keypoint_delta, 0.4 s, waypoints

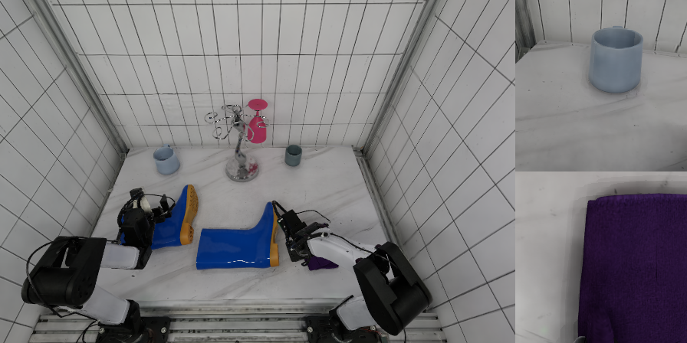R 157 858 361, 16 94 30, 95 -23 22, 8. L -385 766 506, -19 23 95, 98 -4 21, 93. Camera 882, 0 77 64, 100 0 0

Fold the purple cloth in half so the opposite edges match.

R498499503512493518496496513
